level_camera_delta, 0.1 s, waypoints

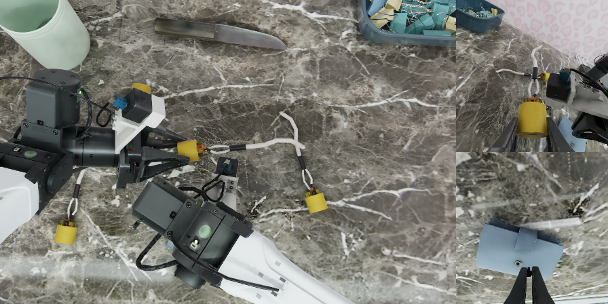R -6 712 -20, 0 100 0, 98 0 -20, 7. L -56 643 105, 96 29 0, 12 -40 -91, 31. Camera 768, 2 99 16, 100 -2 0

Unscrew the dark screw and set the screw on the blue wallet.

R501507498501501501494 L499500500501499500469
